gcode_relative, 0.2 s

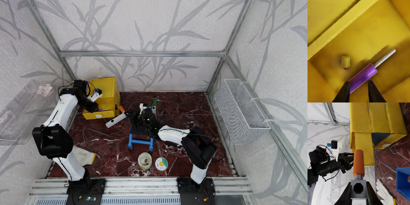R 348 93 222, 53 83 -17, -4 -18 -98, 22. L 413 313 193, 32 -11 -94, -50 -87 -7, 29. Camera -119 -61 903, 63 -1 -77, -1 -100 1

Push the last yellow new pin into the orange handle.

T1 G91 G1 X0.2 Y0.3 Z0.6 A0.0 B0.2 C0.1 S15.5
T2 G91 G1 X-12.2 Y-1.8 Z-0.1 A0.0 B-0.2 C0.0 S29.4
